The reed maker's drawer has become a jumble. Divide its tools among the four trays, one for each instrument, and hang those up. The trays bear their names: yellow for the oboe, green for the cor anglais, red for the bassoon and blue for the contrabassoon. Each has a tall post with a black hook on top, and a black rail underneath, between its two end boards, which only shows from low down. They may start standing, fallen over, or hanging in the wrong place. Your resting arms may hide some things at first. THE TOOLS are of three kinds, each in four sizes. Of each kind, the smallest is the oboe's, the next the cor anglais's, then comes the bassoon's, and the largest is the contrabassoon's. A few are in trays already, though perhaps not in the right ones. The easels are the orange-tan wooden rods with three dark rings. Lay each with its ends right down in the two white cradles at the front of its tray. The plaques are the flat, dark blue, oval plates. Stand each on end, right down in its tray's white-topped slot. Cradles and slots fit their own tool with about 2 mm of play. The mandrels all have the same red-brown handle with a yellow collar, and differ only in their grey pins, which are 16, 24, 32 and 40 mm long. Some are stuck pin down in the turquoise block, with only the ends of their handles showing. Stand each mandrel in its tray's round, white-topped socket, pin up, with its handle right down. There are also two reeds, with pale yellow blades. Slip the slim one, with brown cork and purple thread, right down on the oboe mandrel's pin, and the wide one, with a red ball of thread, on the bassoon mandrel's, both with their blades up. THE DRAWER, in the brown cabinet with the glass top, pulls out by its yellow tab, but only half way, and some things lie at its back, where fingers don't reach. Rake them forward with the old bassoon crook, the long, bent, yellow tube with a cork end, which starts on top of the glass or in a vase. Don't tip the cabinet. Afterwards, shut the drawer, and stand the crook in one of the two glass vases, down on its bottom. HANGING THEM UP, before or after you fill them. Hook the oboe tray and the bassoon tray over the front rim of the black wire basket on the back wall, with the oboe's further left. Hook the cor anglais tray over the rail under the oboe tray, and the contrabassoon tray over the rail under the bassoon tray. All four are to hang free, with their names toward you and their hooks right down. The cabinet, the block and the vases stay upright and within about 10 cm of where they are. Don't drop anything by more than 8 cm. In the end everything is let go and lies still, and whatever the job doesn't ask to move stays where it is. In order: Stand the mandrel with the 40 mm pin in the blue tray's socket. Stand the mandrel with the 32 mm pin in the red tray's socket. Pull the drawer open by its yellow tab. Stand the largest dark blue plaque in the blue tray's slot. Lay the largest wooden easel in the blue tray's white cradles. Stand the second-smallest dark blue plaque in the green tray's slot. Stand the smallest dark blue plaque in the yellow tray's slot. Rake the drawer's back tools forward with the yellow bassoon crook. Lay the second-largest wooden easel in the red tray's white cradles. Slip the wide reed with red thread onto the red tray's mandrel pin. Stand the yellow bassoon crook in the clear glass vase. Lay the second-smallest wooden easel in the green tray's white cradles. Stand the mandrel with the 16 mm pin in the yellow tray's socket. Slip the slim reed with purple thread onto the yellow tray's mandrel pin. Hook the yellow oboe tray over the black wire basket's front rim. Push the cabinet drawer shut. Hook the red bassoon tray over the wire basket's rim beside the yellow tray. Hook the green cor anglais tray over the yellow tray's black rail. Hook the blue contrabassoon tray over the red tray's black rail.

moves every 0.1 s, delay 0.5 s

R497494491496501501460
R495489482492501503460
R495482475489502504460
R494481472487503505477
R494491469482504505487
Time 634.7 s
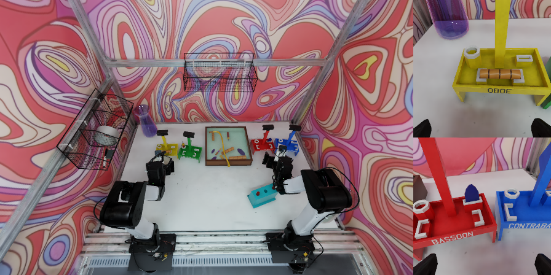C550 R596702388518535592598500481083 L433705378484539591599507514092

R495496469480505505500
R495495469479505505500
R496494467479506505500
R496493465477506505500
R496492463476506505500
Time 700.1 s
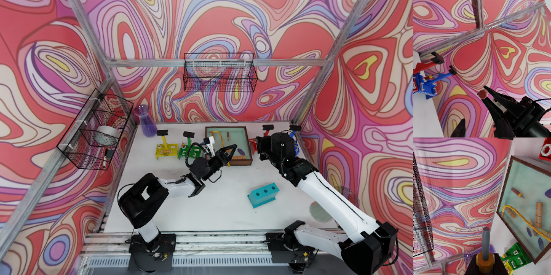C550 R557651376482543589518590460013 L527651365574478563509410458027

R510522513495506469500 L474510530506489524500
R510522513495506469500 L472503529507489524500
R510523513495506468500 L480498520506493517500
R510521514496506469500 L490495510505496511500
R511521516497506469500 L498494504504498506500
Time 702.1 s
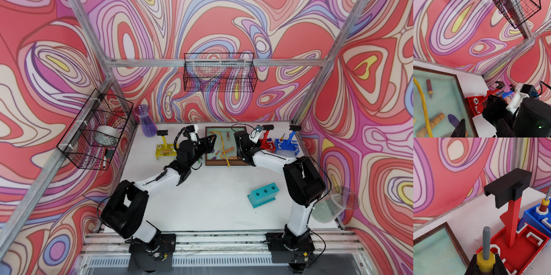C550 R570683406556531577580507440013 L506657382562504578557428459027

R503515512496499499500
R502517510495498500500
R502518509495498500500
R504518509495499500500
R504518509494499500500
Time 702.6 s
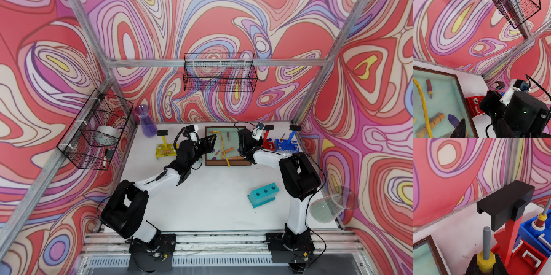C550 R576683411560528575578503437013 L506657382562504578557428459027

R502517508494499500500
R501517505494499500500
R500516503495499500500
R500517502495499499500
R501516501495500499500
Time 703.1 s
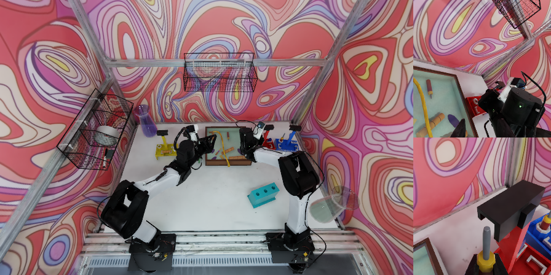C550 R578685413559529575578503438013 L506657382562504578557428459027

R501516501495500499500
R501514501496500499500
R501508501
R500502500
hold
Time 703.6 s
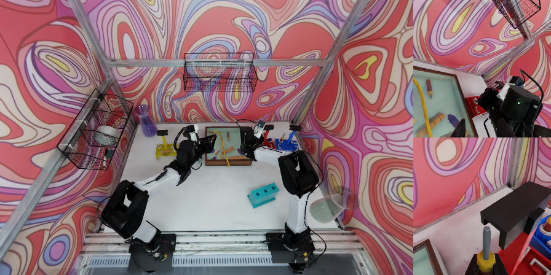C550 R578686414558531575579503438013 L506657382562504578557428459027

hold
hold
hold
hold
R499501499500499501500
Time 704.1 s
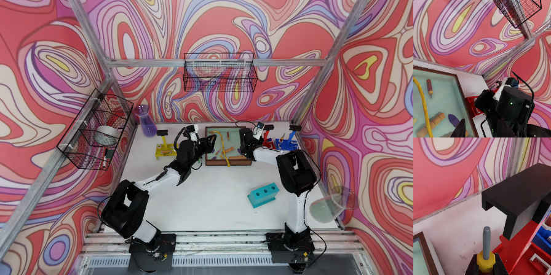C550 R578690415558533574579500438013 L506658382562504578557428459027

R498503497501499502500
R499502497
R499502497
R500502497
R500502497
R500502497
R500502497
R500501497
R500498499
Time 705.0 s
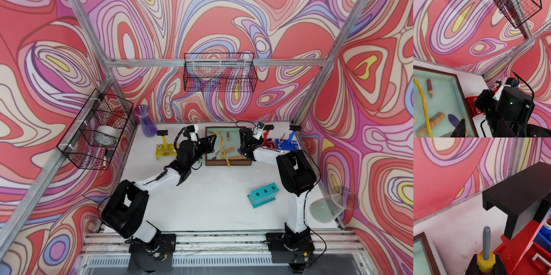C550 R578690415558533575579501438013 L506658382562504578557428460027

R500497500
R500495500
R500496500
R500497500
R500497500
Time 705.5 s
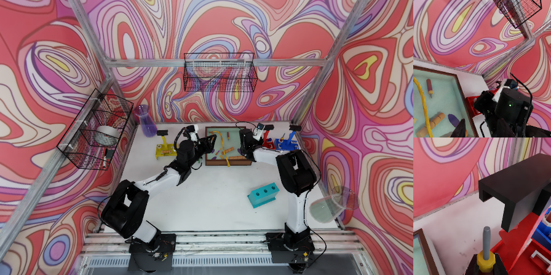C550 R578692414558534574579500439013 L506658382562504578557428460027

R500500500
R499503500
R499504500
R500506500
R500507500
R500507500498499497500
R500507500495498494500
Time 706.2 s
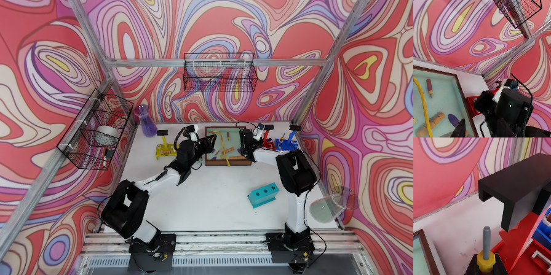C550 R578691414557534575579502439013 L506658382562504578557428460027

R501508501495498494500
R501508501496498495500
R501508501499500500500
R500509501503502505500
R500509501502502505500
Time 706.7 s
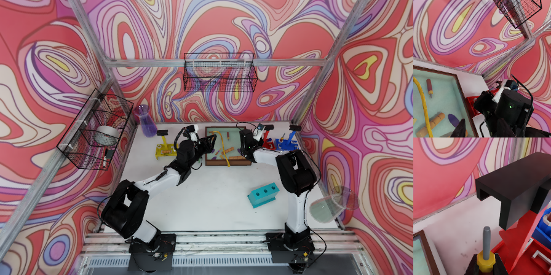C550 R578691414557533575579501439013 L506658382562504578557428460027

R500509501501501504500
R500510501497499498500
R500510501494498493500
R501511501495498493500
R500511500497499494500
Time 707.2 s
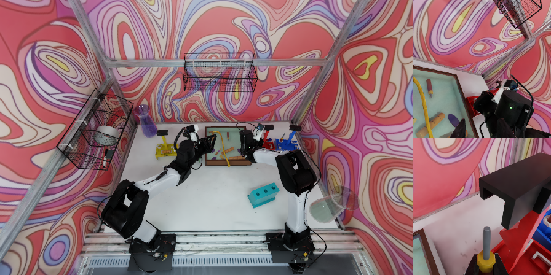C550 R578691414557532576579503439013 L506658382562504578557428460027

R500512500499500496500
R500513500501501497500
R501513500
R502514500499502497500
R503514500497502497500
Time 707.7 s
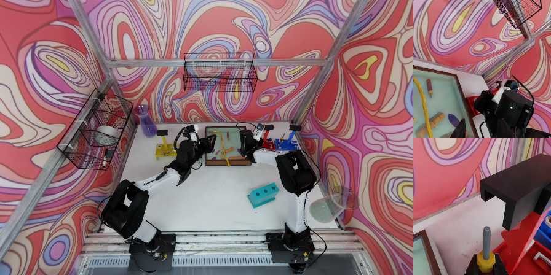C550 R577691414556532576580502440013 L506658382562504578557428460027

R503514499496502497500
R503514499496502497500
R502513499497502497500
R502508500498501498500
R501502500
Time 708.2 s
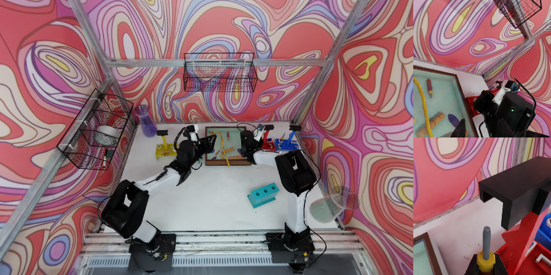C550 R577691415556529578580505441013 L506658382562504578557428460027

hold
R500498500
R500498500
R500498500
R500498500
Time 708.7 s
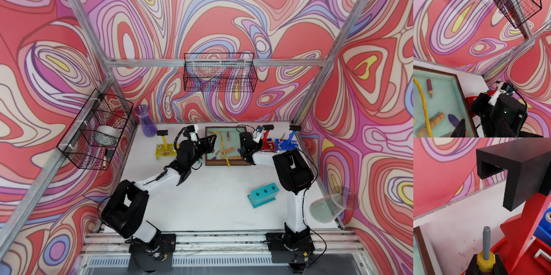C550 R578695414558530576579501439013 L506658382562504578557428460027

R500498500
R500498500
R500498500
R500498500
R499499499504501497500
R498499499507501494500
R498502497510502492500
R498506496510501491500
R499509497508501494500
R499509498506501497500
R500510499504501499500
R500513499
R500513499
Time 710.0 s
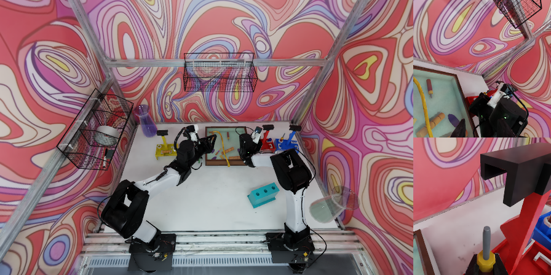C550 R577695414560521577579499439013 L506658382562504578557428460027

R500512499
R500511499498499500518
R500511499498499500518
R499510499498499500511
R499507500
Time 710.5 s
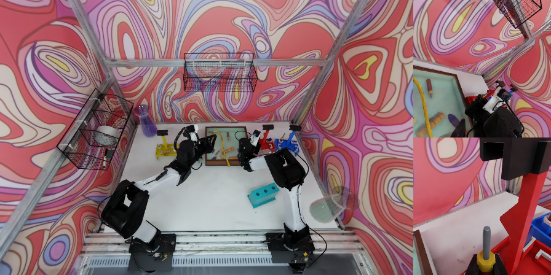C550 R577696413561515578578501438013 L506658382562504578557428460027

R499503501
hold
R495494496
R491489491
R490488487
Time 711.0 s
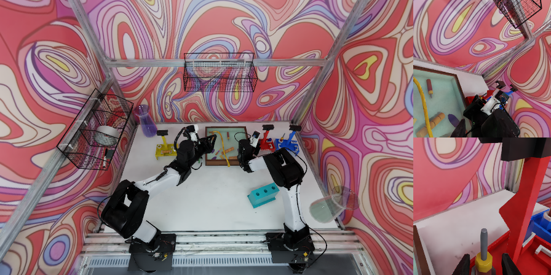C550 R577699413561516577578499438030 L506658382562504578557428460027

R488484486
R490482487
R493481488
R496482489502502500500
R496482489502502500500
R496482489502502501500
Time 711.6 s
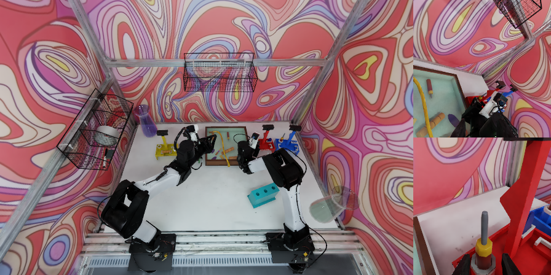C550 R575700410560517578580498440030 L506658382562504578557428460027

R496482490503503501500
R497482492503503501500
R500483494502503501500
R501484496502502500500
R502484496502502500500
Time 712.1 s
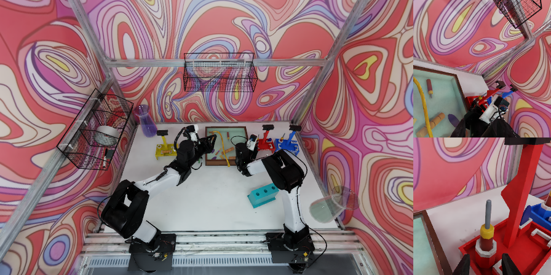C550 R572700407559517579580497440030 L506658382562504578556428460027

R501484497502502500500
R501483497503502501500
R501485498502502501500
R500490498
R499498499
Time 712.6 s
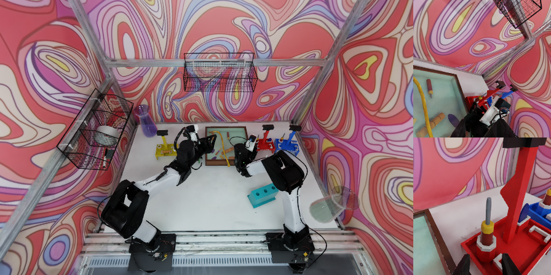C550 R571699406559517579580498440030 L506658382562504578556428460027

R499502500
R499502501
hold
hold
hold
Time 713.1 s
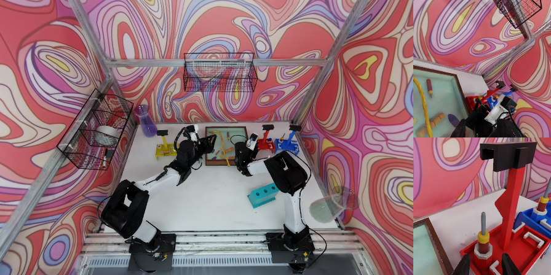C550 R571695405561516578579499438030 L506658382562504578556428460027

hold
hold
hold
hold
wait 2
R489499490497495499500
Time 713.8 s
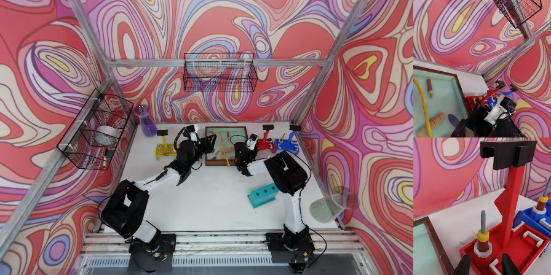C550 R571695405561516578579499438030 L506658382562504578556428460027

R478497481493491499500
R470495473490487499500
R466491469490486501500
R468493468490486502500
R470500466488486501500
R480506473489489500500
R481508472489490500500
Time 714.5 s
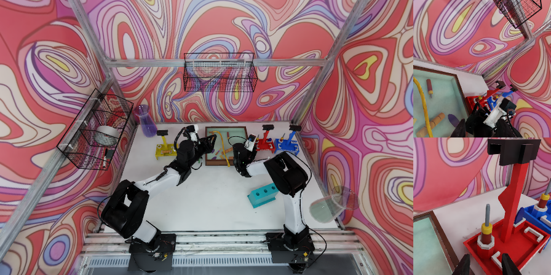C550 R564693400555520581583496445030 L506658382562504578556428460027

R480508470489490501500
R475507464489488502500
R480505471491490502500
R482508470492491503500
R482511468492491503500
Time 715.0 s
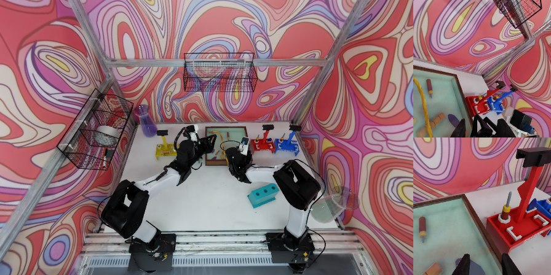C550 R553690392543527586590494457030 L507658382562504578556428460027

R478512462491490504500
R482509470493492504500
R485516473493491505500
R486524473493490505500
R483529471493488505500
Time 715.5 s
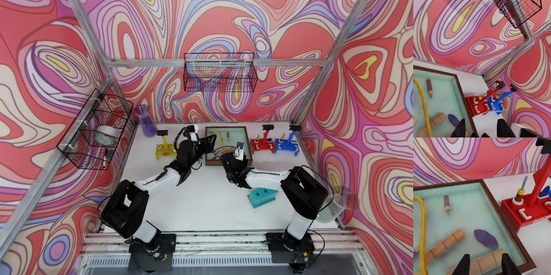C550 R543690381530536588595494470030 L507658382562504578556428460027

R483521477495490505500
R488517491496491505500
R495517502497493504500
R498521505496493502500
R499522506496493500500
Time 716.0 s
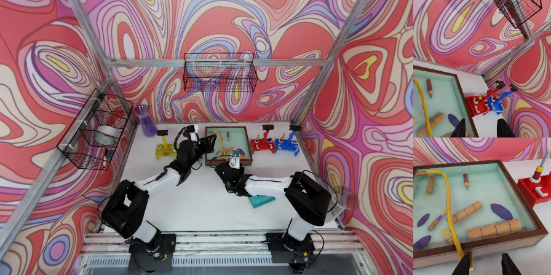C550 R534697370517544588598496483030 L507658382562504578556428460027

R499522506496493499500
R499519504497494499500
R499517503497494499500
R500516503497495499500
R501517503497495498500
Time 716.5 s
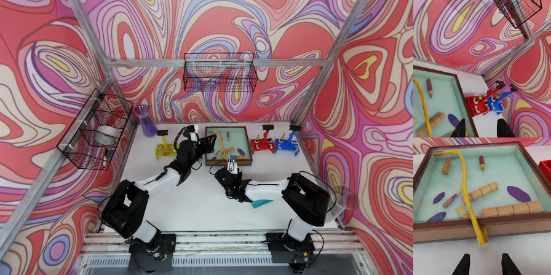C550 R530703369507548587600501492030 L507658382562504578556428460027

R501517502497495498500
R502515501497496498500
R502512500498497498500
R503509499
R503509499
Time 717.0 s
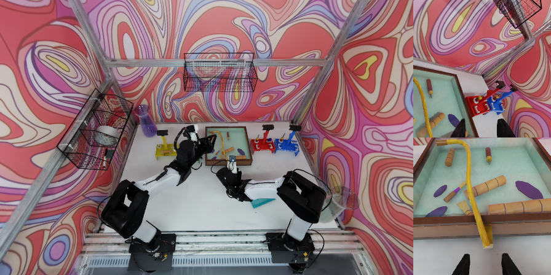C550 R529706370503550586600501496030 L507658382562504578556428460027

R504509499
R504509499
R504508499
R502505499
hold
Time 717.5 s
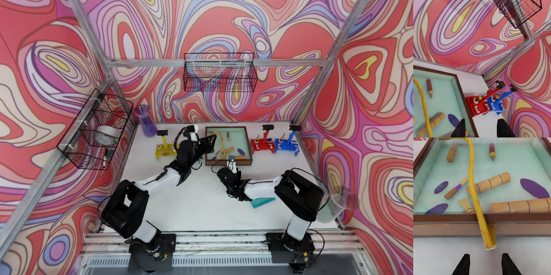C550 R529707371501551586600500498030 L507658382562504578556428460027

hold
hold
hold
hold
R501503506
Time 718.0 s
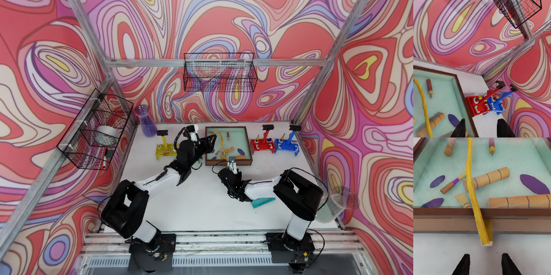C550 R530710371501552585600499499030 L507658382562504578556428460027

R501506511
R501507515
R498503515
R495498514
R492494513502499503500
R492494513502500503500
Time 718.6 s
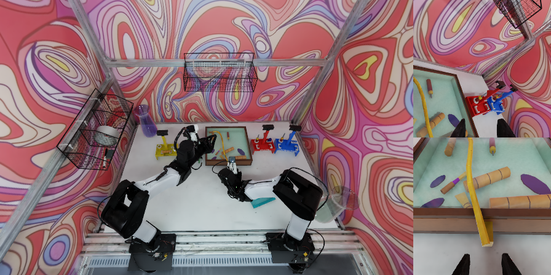C550 R531712372502553585600498499030 L507658382562504578556428460027

R493495513502500503500
R494496513502500502500
R495496511
R494494508502499502477
R493493506502499502477
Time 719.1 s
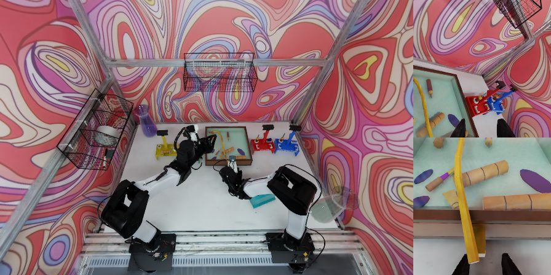C550 R531715375502554584600497499030 L507658382562504578556428460027

R496492506502500502489
R500492506503502500500
R499492505503502500500
R500492505503502500500
R500492506503502500490
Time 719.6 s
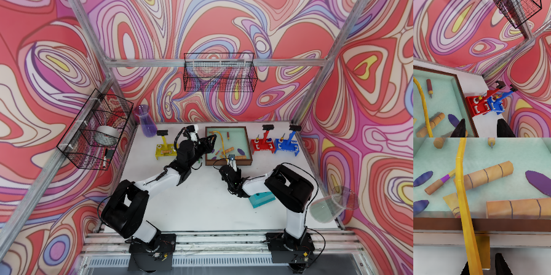C550 R530716377500554584600499501012 L507658382562504578556428460027

R500492505502502500490
R499493505
R499493505
R499493505503501501490
R499493505503501501490
R499493505503501501490
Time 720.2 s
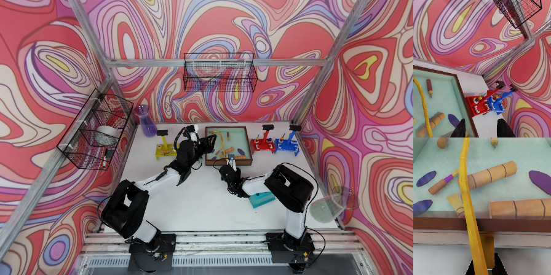C550 R530716377500554584600499501012 L507658382562504578556428460027

R499493505503501501490
R500493505503501501490
R499493505503501501490
R499493505503501501490
R499493505503501501490
R499493505503501501490
R499493499503501501490
R499493493503501501490
R499493480
R501494469503501501490
R502494458
R502494453
R502495453
R502495455
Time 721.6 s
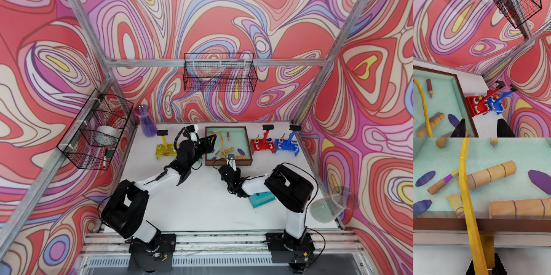C550 R530716377501554584600499500012 L507658382562504578556428460027

R502494466
R502494470
R502494472
R502494472
R502494475
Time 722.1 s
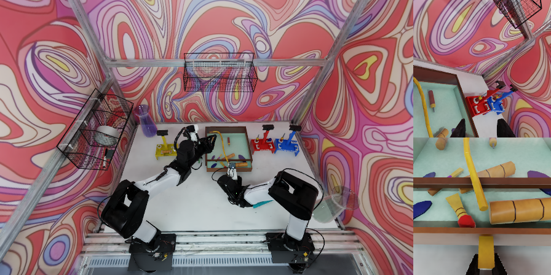C550 R530716362501553585600499499012 L507658382562504578556428460027

R502494481
R502494483
R502494484
R502494483
R502494483
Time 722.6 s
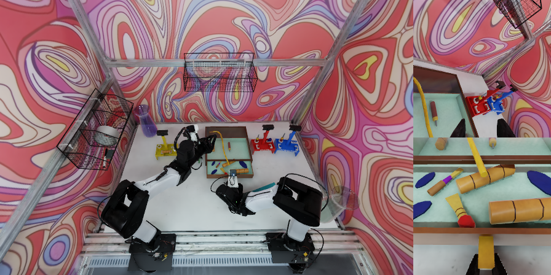C550 R530716354501553585600499499012 L507658382562504578556428460027

R502494483
R502494486
R502494489
R502494491
R502494492
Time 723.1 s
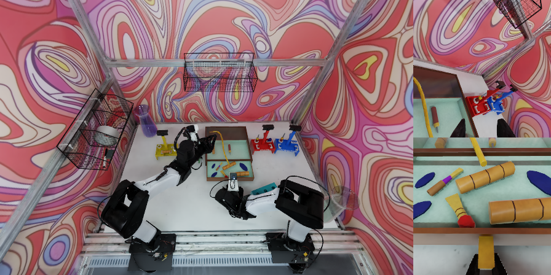C550 R530716350502553585600499499012 L507658382562504578556428460027

R502494493
R502494495
R502494498
R502494500
R502494501
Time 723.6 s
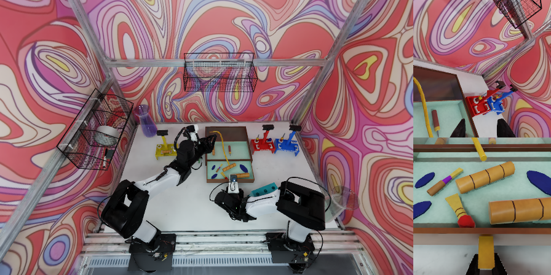C550 R530716347502553585600499499012 L507658382562504578556428460027

R501494502
R501495503
R500495503
R500495503
R500495503
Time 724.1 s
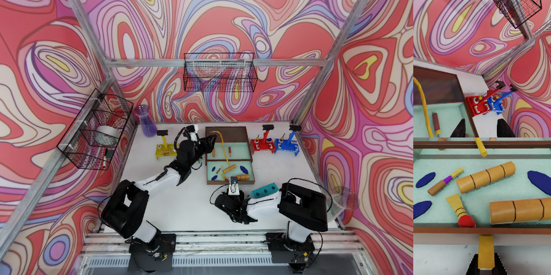C550 R530716346501553585600499500012 L507658382562504578556428460027

R500495503
R500496503
R500496503
R500496503
R500496502
R499496502
R499496502
R500496502
R500497502
R499497502
R499497502
R499497501
R499497502
R499497502
R500497502
R499497501
R499497501
R499497501501501500519
R500497502501501500519
R499500501499501501515
R501524492490497500500
R504540487485495496500
R503540486485494496500
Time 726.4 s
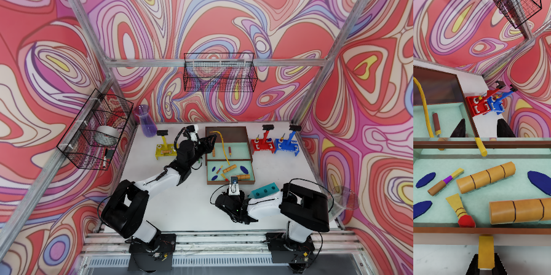C550 R530715346501552585600497500014 L507658382562504578556428460027

R501521474485494497500
R497497463487494500500
R493490468489494503500
R493492480491496504500
R498502491492499502500
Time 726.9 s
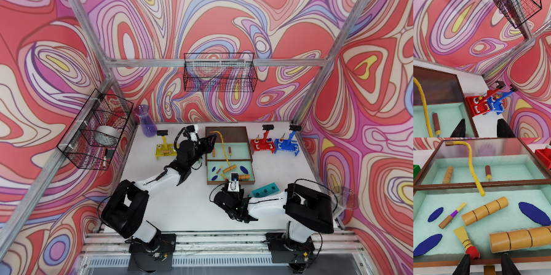C550 R531707349506542591600499494029 L507658382562504578556428460027

R498507494493498500500
R495505495493498502500
R493504496494497503500
R492504496494497503500
R493504496495497503500
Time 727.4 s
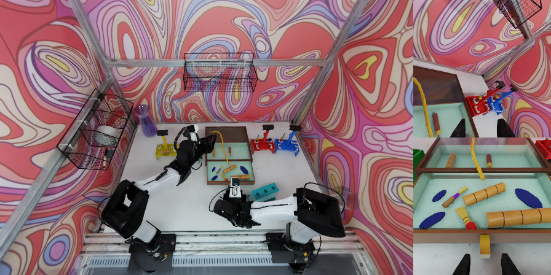C550 R531705341504547588600497497029 L507658382562504578556428460027

R494502497496498503500
R496501498497499502500
R497500499
hold
hold
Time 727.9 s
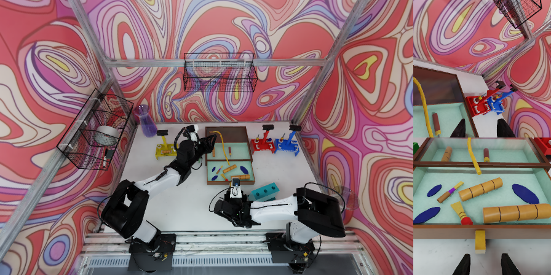C550 R531707340503551586600497498029 L507658382562504578556428460027

hold
hold
R504494502495497498516
R507488504489494496516
R510484507483491494508
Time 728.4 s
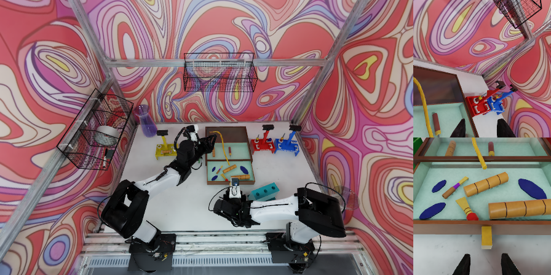C550 R530707340501553585600499499029 L507658382562504578556428460027

R510485508480488492500
R510492507478486489500
R511498506477484487500
R511501507476484487500
R511501508475483487500
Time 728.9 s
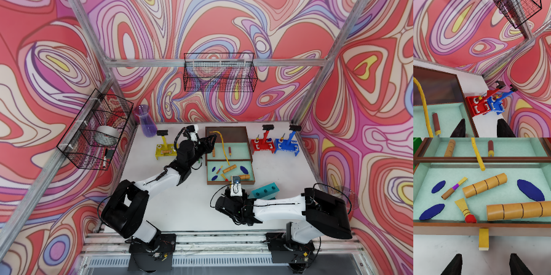C550 R531703341499559581600500501045 L507658382562504578556428460027

R510501509475483488500
R509503510475483489500
R510510509474483488500
R511513509473483488500
R511514509474483489500
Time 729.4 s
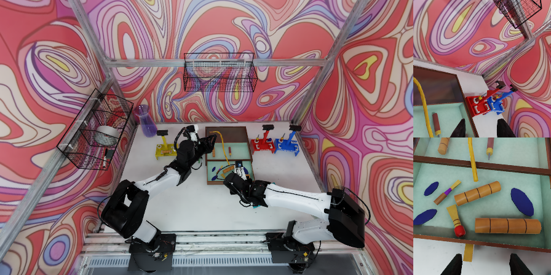C550 R537696349497579562599494513045 L507658382562504578556428460027

R511514509475484491500
R510515507476485492500
R509515506477486492500
R508516504479487493500
R508517503480488494500
